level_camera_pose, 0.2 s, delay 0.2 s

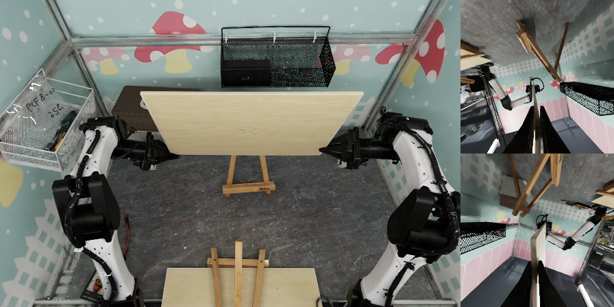R 269 575 495, -94 26 23, -17 25 -95, 11. L -167 633 516, 92 36 14, -6 -23 97, 9. Camera 880, 0 77 64, 100 0 0
R567644374406526523483525405011 L458658379592536514494477597009

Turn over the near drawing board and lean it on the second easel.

R571647388405520524473485405005 L466664381596528505490517598004
